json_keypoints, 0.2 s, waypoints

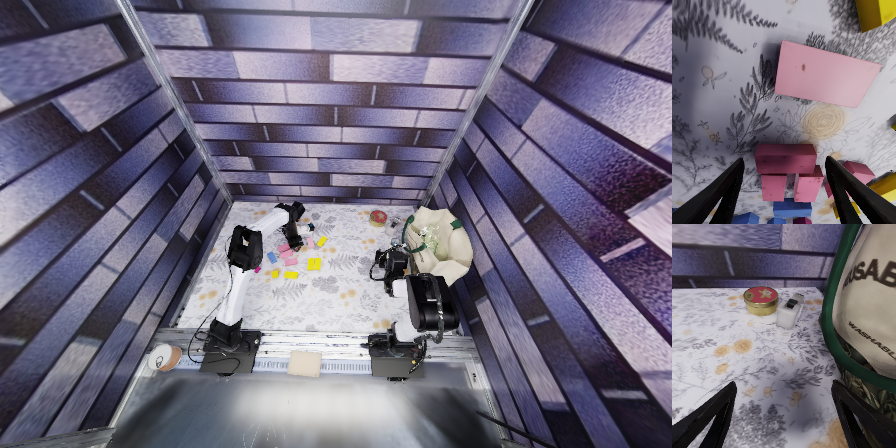R 369 -327 79, 89 -17 -43, -16 -98 7, 94. L 435 142 26, -1 1 -100, -86 -50 0, 84. Camera -126 -69 894, 63 0 -78, 2 -100 2
{"right": {"points": [263.0, -306.7, 130.8, 378.4, -271.6, 75.3, 360.3, -383.4, 83.1]}, "left": {"points": [436.4, 140.9, 145.8, 390.7, 116.3, 25.9, 480.2, 168.5, 25.8]}}

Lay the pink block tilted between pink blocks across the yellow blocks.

{"right": {"points": [263.1, -306.6, 130.9, 378.5, -271.6, 75.4, 360.3, -383.4, 83.2]}, "left": {"points": [435.7, 141.5, 134.9, 389.1, 117.0, 15.2, 479.9, 167.8, 14.7]}}
